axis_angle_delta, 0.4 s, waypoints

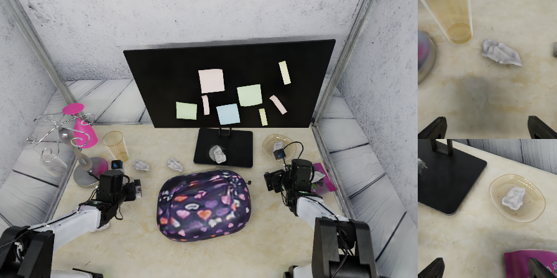R 389 -314 97, 81 10 -58, 24 -95 18, 83. L 359 267 71, 76 5 -65, 8 -100 1, 82. Camera -119 -67 888, 65 1 -76, -1 -100 -3

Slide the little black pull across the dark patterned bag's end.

right position: -1.9 3.5 0.7; rotation: -0.16 0.31 0.94 38.3; gripper: 7.2
left position: 3.0 -2.6 2.4; rotation: -0.21 0.31 0.93 27.4; gripper: 7.7
